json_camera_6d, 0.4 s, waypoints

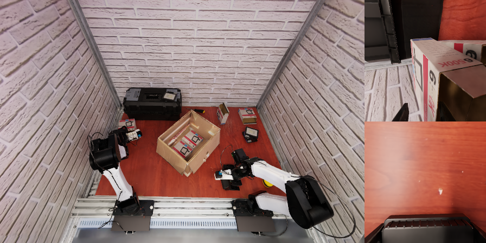R 247 342 853, -42 60 68, -8 -77 63, 90. L -386 53 990, -18 -53 83, 4 84 55, 35. Camera 893, 2 -63 -78
{"right": {"position": [0.247, 0.342, 0.853], "rotation": [-0.903, -0.211, -0.374, -0.081, -0.772, 0.630], "gripper": 0.090}, "left": {"position": [-0.386, 0.053, 0.990], "rotation": [0.983, -0.129, 0.131, 0.036, 0.835, 0.548], "gripper": 0.035}}

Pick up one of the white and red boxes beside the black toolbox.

{"right": {"position": [0.247, 0.342, 0.853], "rotation": [-0.903, -0.211, -0.375, -0.081, -0.773, 0.629], "gripper": 0.049}, "left": {"position": [-0.385, 0.057, 0.997], "rotation": [0.984, -0.128, 0.124, 0.044, 0.848, 0.529], "gripper": 0.034}}
